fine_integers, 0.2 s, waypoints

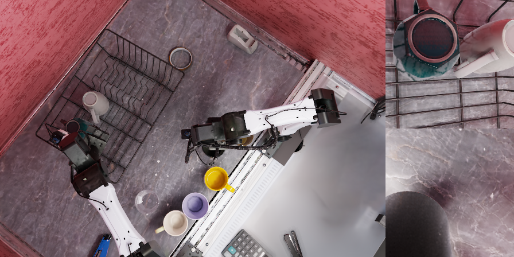R 182 -131 128, 19 8 -98, 63 -78 6, 8. L 480 123 198, 52 -25 -82, 6 -94 32, 94. Camera 138 38 1352, 9 -12 -99, -80 -60 0
18167,-13102,12792,-29341,-10492,-3181,830,48031,12344,19802,27290,2116,7589,9378

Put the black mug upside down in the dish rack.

20999,-11476,15968,-27157,-11351,-6743,0,43981,11541,22071,26082,3123,5080,9440
